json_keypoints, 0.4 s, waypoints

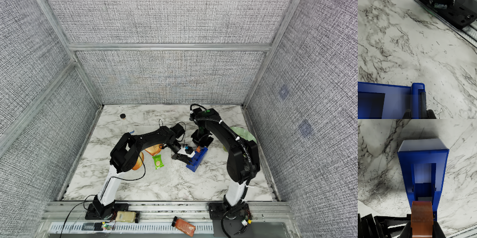R 290 -169 135, -9 5 -99, -62 -78 2, 18. L 232 -111 68, -53 -66 -54, -79 61 3, 15. Camera -125 -50 885, 64 0 -77, 0 -100 0
{"right": {"points": [300.9, -174.7, 254.1, 301.7, -153.8, 134.4, 278.1, -183.7, 135.1]}, "left": {"points": [295.2, -31.6, 132.6, 218.1, -99.8, 68.4, 246.2, -121.4, 67.5]}}

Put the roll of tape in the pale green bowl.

{"right": {"points": [299.6, -176.1, 257.7, 300.5, -156.6, 138.1, 279.6, -183.0, 138.3]}, "left": {"points": [295.1, -31.5, 132.7, 220.0, -101.2, 68.4, 244.1, -119.8, 67.5]}}
